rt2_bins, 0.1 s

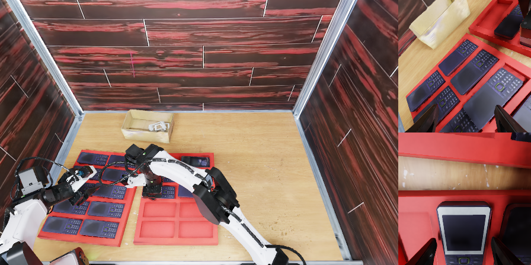R 280 103 48, 0 11 -99, 100 0 0, 63. L 282 325 126, 68 -42 -61, -70 -62 -35, 65. Camera -109 -79 879, 63 1 -77, 0 -100 -1

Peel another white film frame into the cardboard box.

0 128 126 128 128 130 118 74 128 128 128 128 128 128 71
